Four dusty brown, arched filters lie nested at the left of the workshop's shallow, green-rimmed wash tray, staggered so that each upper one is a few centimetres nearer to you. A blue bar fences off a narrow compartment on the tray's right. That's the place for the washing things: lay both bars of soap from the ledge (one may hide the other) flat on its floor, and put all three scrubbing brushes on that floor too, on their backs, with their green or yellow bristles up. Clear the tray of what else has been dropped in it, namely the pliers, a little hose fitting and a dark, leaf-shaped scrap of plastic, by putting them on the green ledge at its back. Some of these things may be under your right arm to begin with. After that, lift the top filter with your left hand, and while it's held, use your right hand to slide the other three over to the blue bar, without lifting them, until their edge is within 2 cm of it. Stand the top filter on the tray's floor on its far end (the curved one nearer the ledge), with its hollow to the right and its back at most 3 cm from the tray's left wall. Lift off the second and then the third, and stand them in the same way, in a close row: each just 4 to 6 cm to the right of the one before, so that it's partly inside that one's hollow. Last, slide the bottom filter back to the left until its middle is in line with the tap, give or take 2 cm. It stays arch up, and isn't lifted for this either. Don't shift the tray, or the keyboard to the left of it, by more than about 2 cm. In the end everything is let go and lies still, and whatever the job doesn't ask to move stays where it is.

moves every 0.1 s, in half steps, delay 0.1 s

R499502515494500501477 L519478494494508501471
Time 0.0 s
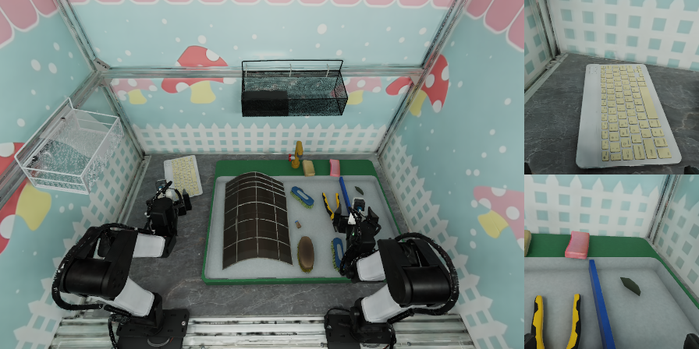C550 R586689368523515596597486479093 L419690384475528593597500526093

R500504529489498505477 L540456485488518503471
R499502541483498506487 L553434482486524503485
R498498547483498508500 L566422484484530503500
R500504545479498509500 L569440479477532507500
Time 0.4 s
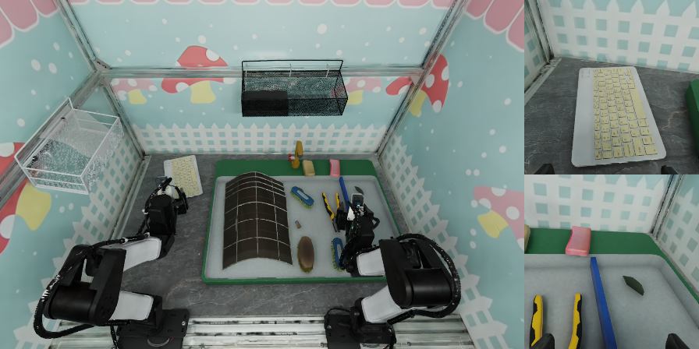C550 R586689372523520595597485480071 L423681382481529594598500520064

R501514541477498509500 L568462473469532509500
R501516541475498509500 L571470468465532510500
R499516543476498511500 L572468466467532509500
R499518541476498511500 L570466464471530508500
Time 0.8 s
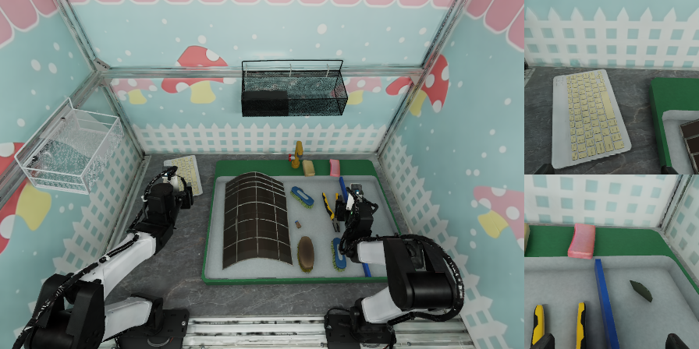C550 R586689380521529593597486482071 L433671381494537593600504505064

R499524541474498512500 L571466460473530508500
R500528539472498512500 L575468457473528508500
R500524539473498510500 L573468458477526507500
R500522539474498512500 L575470457479526507500
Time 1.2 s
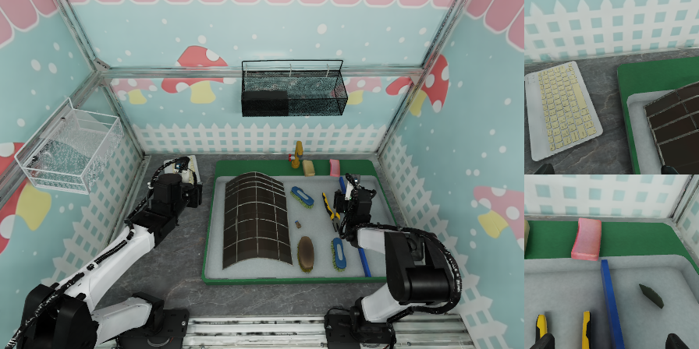C550 R585690387519539590598488485071 L445664377506547588599506490064

R498522539474498512500 L575474457479522507500
R498522539474498512500 L577476457480522504500
R498520539473498510500 L577480461480520504500
R500520537473498510500 L574486462480516504500
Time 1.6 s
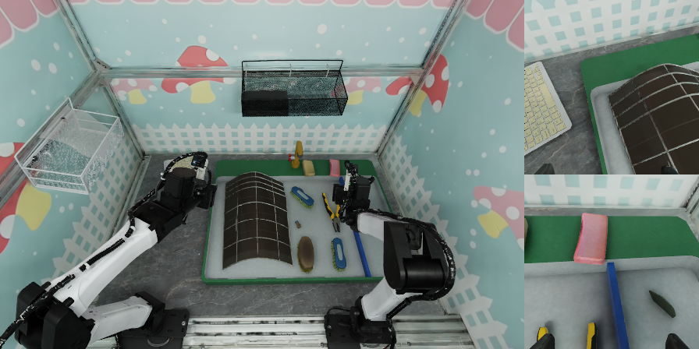C550 R585691395515550585599490488071 L461658371519555582596507473064

R500520537473498510500 L574486462481516506500
R502522536474498512500 L572484462483514506500
R499522535474498512500 L570480462483514506500
R499522535474498512500 L568480463483512506500
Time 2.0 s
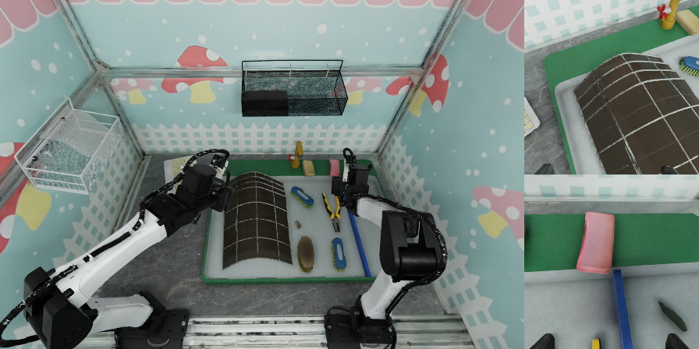C550 R585691401513558581599492490070 L473656366527561575592506462064

R499522535474500512500 L570480462483512506500
R499522535474500512500 L570482462483512506500
R499522533473500510500 L568482463483514506500
R499522531472498510500 L568482463485514505500
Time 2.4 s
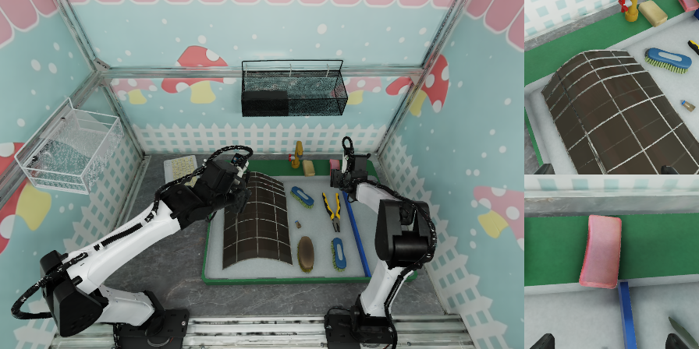C550 R585692408510566575600494492070 L487653361533567567588505452064

R501522531472498510500 L569482460485514505500
R500524527473500510500 L567484461483516506500
R501524514477500509500 L547490469487512505500
R499526506479500509500 L535494472487510505500
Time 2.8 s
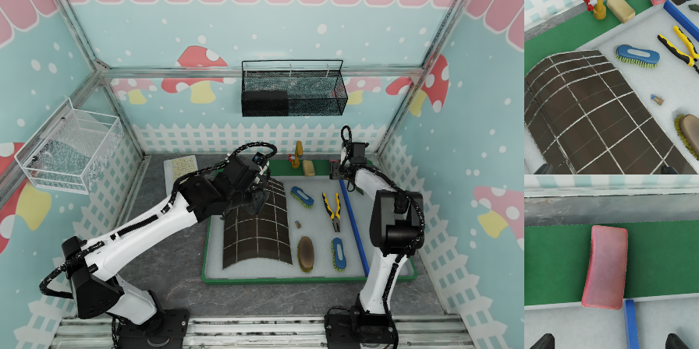C550 R584693415507573568600497494070 L500649357537571560583503445064

R501522506481500508500 L529496471487508505500
R503516512483500508500 L535492474488508503500
R503514512485502507500 L531492475490508502500
R502516508487502507500 L524496478490506502500
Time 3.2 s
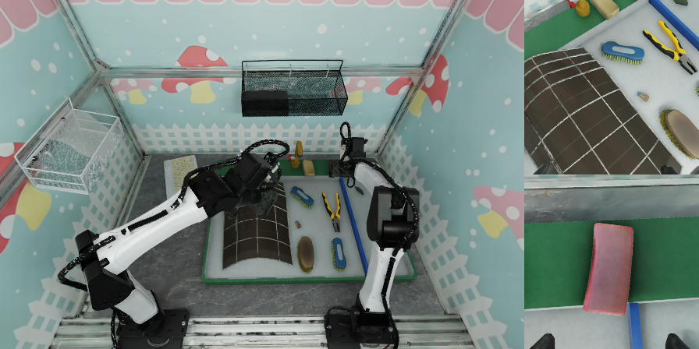C550 R584694417505578563600498495070 L506648354539574556581502441064

R501516504489502506500 L518496480492506502500
R501516504489502506500 L517494482492504502500
R501514506491502504500 L517496482494504501500
R502512508491502504500 L519494484494504501500
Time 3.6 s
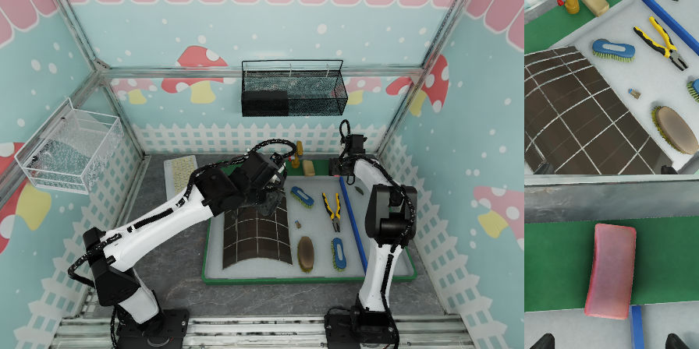C550 R584694419504580560600499495070 L509647353540575553579501439064

R504512507491502504500 L517496484494506501500
R503514505493502506500 L514496487494504501500
R502514502493502506500 L506498489
R503514497495502505500 L504498489
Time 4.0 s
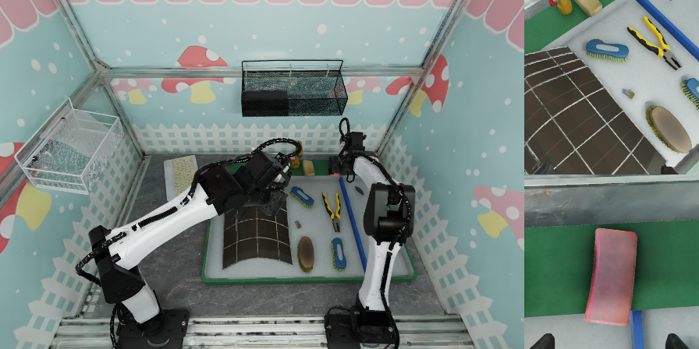C550 R584694420503581559600500495070 L511647352540576551578501437064

R502512500495502503500 L502498489
R502510502 L502498491
R502510502 L504498491
R502508502 L503498493
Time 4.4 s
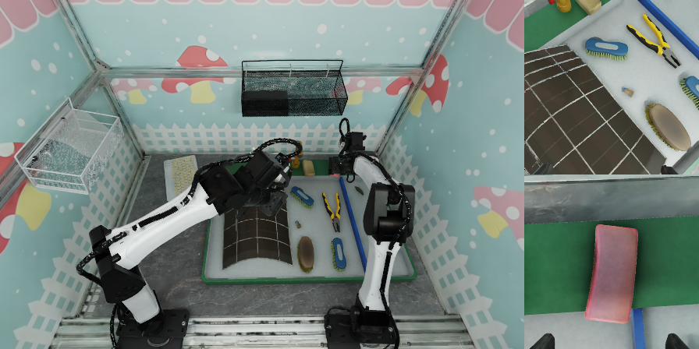C550 R584695420503582557600500495070 L511647351540576550578500437064

R502506500 L501500496
hold
hold
hold
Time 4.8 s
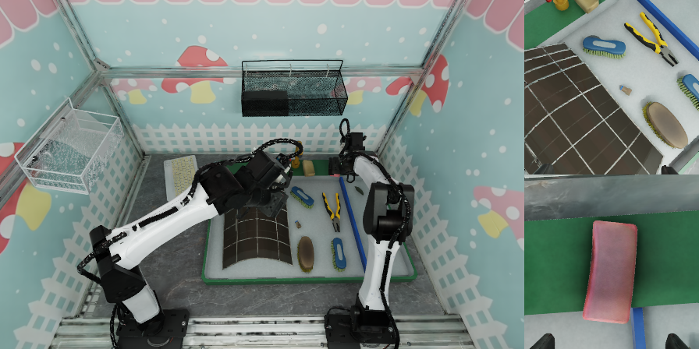C550 R584696419503583556600501494070 L511647351540577549578500437064

hold
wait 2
R501518524500508500500
R501530543500514500500
R503540553500518500500
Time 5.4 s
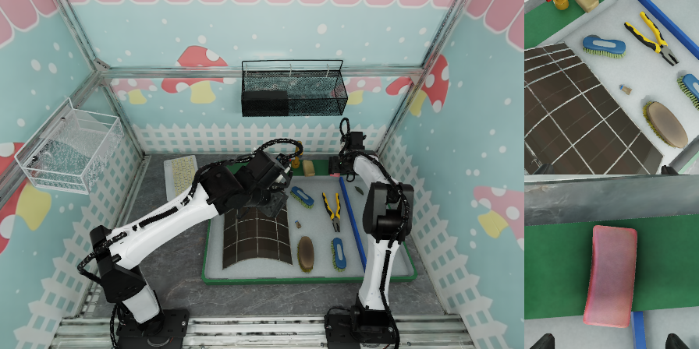C550 R585697423503582557600502492070 L511647351540577549578500437064

R502534530498514498500
R503528516498510498500
R501520512500506498500
R499518516503504495500
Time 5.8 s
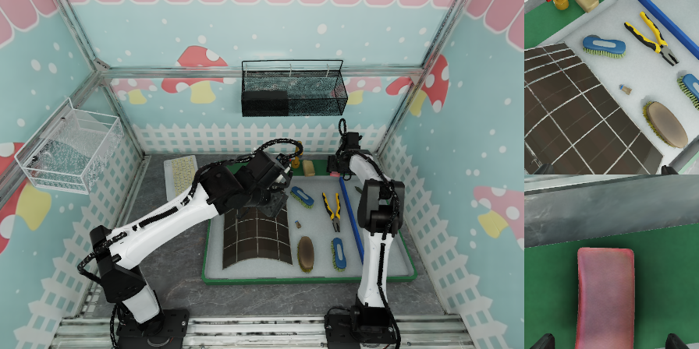C550 R586703427505583556599503486070 L511647351540577549578500437064

R499522516501504496500
R501520516503504495500
R499514516503502495500
R499508516505502495500
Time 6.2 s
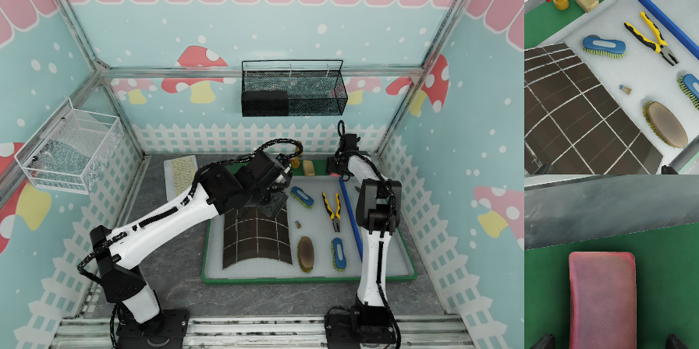C550 R586708428505584554599503485070 L511647351540577549578500437064

R498506519505502495500
R498508519505502495500
R498504517505502495500
R496502511505502495500
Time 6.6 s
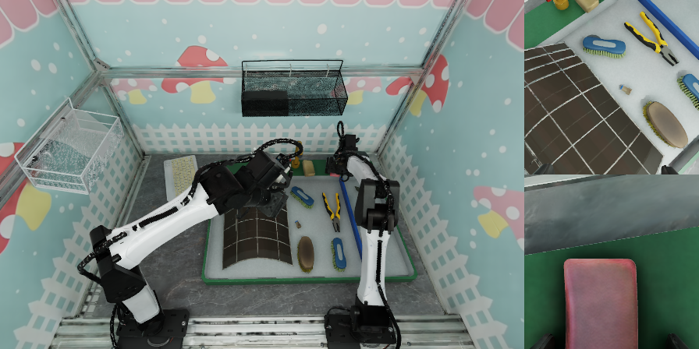C550 R586709430506583555599503484070 L511647351540577549578500437064

R497502507
R497502507
R497504505
R497504505
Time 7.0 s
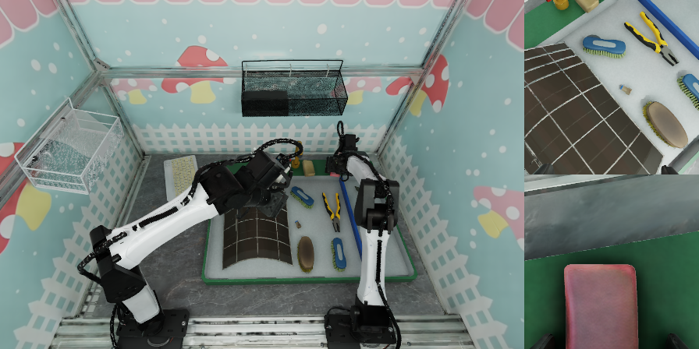C550 R586708431506583556599503484070 L511647351540577549578500437064

R497504503
R498506500
R500508498
R501510496
